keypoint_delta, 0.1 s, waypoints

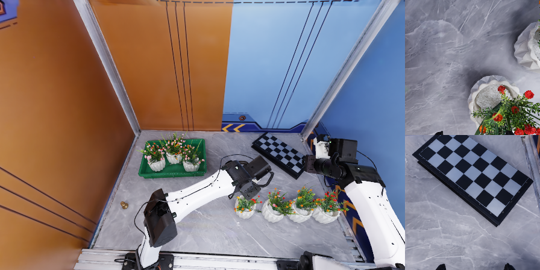R 442 593 392, 11 75 65, 99 0 -17, 44. L 177 658 316, 31 90 30, 58 7 -81, 46. Camera 852, -1 73 68, 100 1 0

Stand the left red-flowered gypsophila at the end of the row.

R500501500500499500500499499 L469440487534488491510492521
